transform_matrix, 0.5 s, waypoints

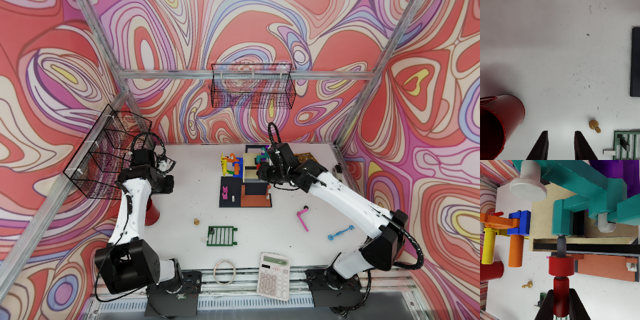R 331 -30 260, 54 42 -73, 3 -87 -49, 12. L 309 347 201, 41 -5 -91, 0 -100 5, 22. Camera -123 65 890, 64 -2 -77, -2 -100 1
right matrix: 0.839 0.028 0.543 0.331 -0.243 -0.873 0.422 -0.030 0.486 -0.486 -0.726 0.260; gripper: 0.012
left matrix: 0.914 -0.002 0.406 0.309 0.018 -0.999 -0.047 0.347 0.405 0.050 -0.913 0.201; gripper: 0.022

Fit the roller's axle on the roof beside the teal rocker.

right matrix: 0.854 0.017 0.520 0.340 -0.237 -0.877 0.419 -0.030 0.463 -0.481 -0.745 0.261; gripper: 0.000
left matrix: 0.914 -0.003 0.405 0.309 0.018 -0.999 -0.047 0.347 0.405 0.050 -0.913 0.201; gripper: 0.023
